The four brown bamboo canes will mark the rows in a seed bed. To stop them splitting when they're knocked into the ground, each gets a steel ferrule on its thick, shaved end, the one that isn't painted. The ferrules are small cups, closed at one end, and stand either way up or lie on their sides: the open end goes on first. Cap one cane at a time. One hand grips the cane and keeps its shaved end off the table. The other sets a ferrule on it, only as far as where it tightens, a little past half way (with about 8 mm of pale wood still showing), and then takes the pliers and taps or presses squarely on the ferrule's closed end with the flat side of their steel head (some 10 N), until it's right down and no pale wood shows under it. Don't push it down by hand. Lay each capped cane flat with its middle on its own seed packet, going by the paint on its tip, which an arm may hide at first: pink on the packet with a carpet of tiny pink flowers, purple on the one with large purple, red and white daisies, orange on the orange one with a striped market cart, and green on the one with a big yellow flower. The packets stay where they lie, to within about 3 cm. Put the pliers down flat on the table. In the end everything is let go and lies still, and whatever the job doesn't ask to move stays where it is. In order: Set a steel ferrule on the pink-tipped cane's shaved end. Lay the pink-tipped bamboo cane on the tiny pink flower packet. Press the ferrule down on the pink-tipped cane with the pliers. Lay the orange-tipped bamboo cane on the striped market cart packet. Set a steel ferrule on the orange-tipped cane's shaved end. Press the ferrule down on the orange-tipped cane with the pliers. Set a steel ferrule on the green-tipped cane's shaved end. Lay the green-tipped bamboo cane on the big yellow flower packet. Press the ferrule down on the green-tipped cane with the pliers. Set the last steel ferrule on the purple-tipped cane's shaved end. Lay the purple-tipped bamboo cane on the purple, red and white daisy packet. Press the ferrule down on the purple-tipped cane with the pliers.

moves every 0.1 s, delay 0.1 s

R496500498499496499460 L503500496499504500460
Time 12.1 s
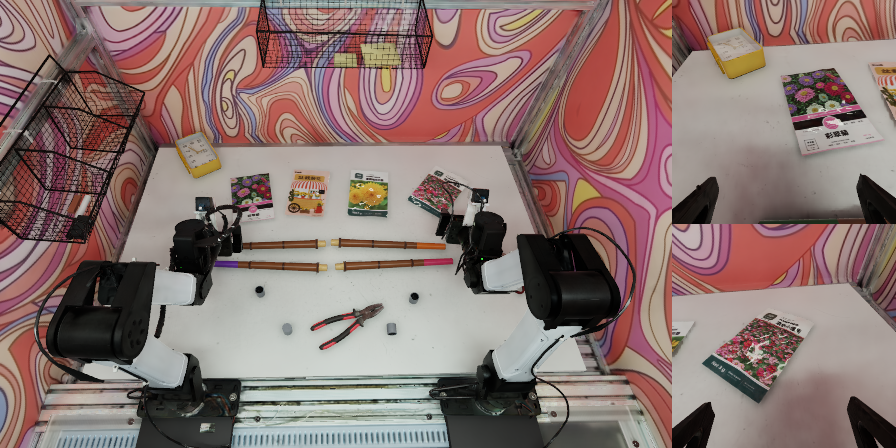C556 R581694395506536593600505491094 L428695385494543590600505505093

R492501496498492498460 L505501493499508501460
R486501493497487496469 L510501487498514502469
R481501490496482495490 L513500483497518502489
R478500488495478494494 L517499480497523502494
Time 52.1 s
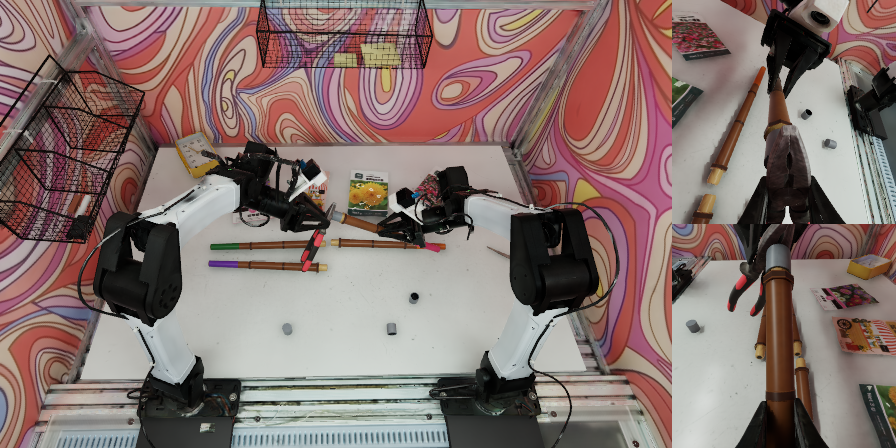C556 R523682370407537501502502600019 L497671367588547494517457411025

R497497498501499501490 L500504500500499500490
R498498500 L498504500500498501490
R496496498501498502490 L501503499500499501490
R493492496501497504490 L503501498
R491490494501496505490 L506502497500501501490
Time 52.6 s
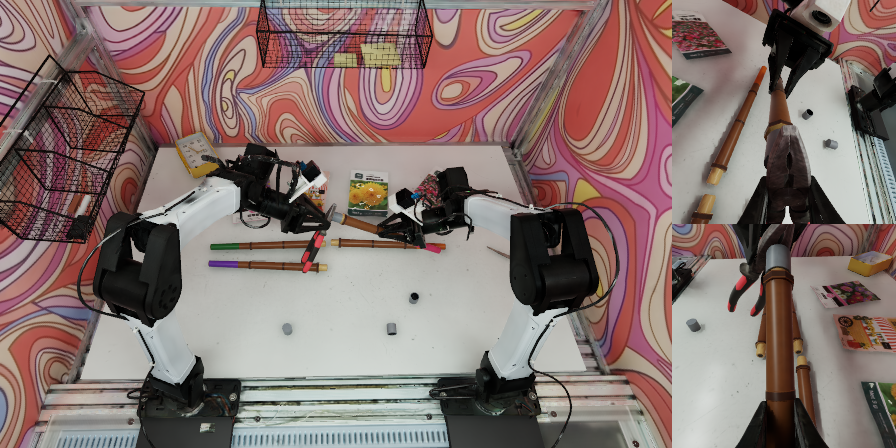C556 R523683370407538501503503600019 L498671367588547495518457411025

R489488493501495507490 L508503496500502500490
R489487493501495507490 L507503495
R487484492502494508490 L509504495499503500490
R485482492503493509490 L510505494499504500490
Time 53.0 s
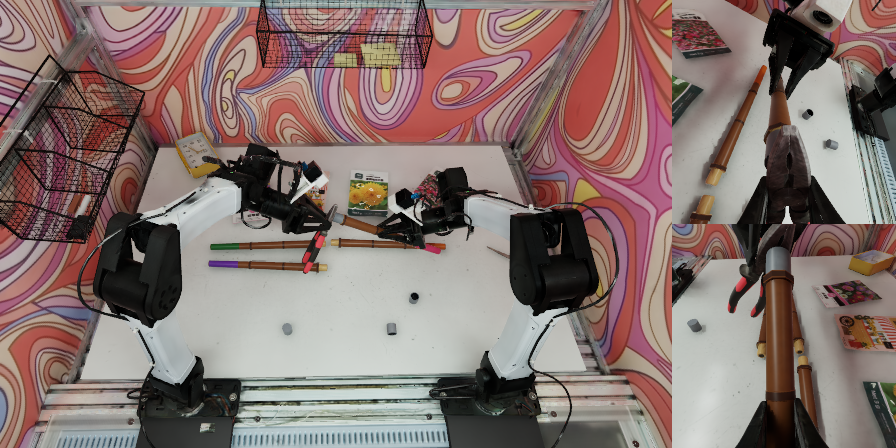C556 R523683369407538501503504600019 L498672367588547495518457412025

R484479491503492510490 L512506493499504500490
R483478491504492511490 L513506493499505500490
R483478491504492511490 L512506493499505500490
R483478492504492511490 L512506493499504500490
R483478492504492511490 L512506493499504500490
R483478492504492511490 L512506493499504500490
R483478492504492511490 L512506493499505500490
R483478492504492511490 L512506493499505499490
R483478492504492511490 L512506493499505499490
R483478492504492511490 L512506493499504499490
R489484495504495507490 L506502497500502500490
R495491499503497504490 L500499500501501500490
R497493501503498502490 L496497501501500500490
R499495503504499501490 L491496502
R502496507503501500490 L483492502
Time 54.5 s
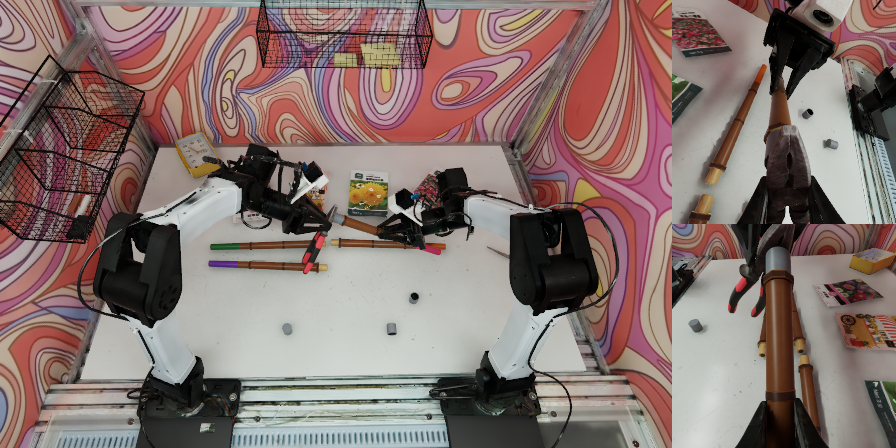C556 R523683369407538501503505600019 L498672367588548495518457412025

R505496512502504499490 L474487502
R513498521501508498490 L466489498499496505490
R521500529500513496490 L461490495498494509490
R528502537499517493490 L469499489497491515490
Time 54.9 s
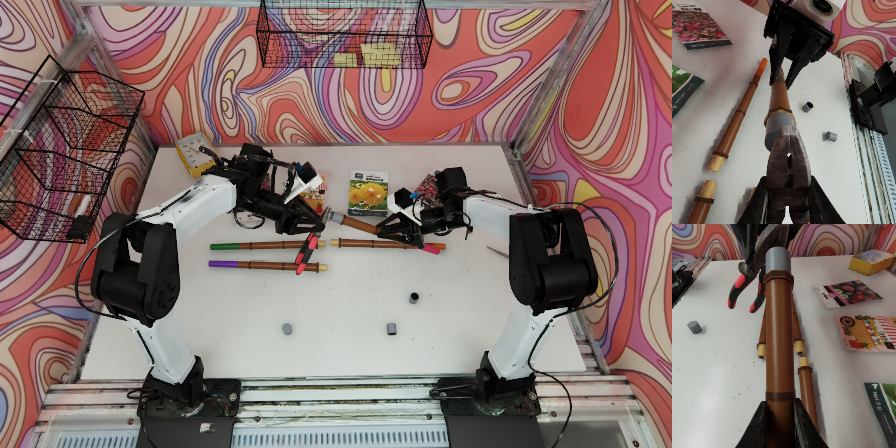C556 R523682371407537502505505600019 L492671366586551495521457412025

R535505544498520491490 L476511484496490520490
R537507548497522489490 L481523482495488524490
R538510549496523488490 L483531482493486526490
R539513547495524488490 L484532484493484527490
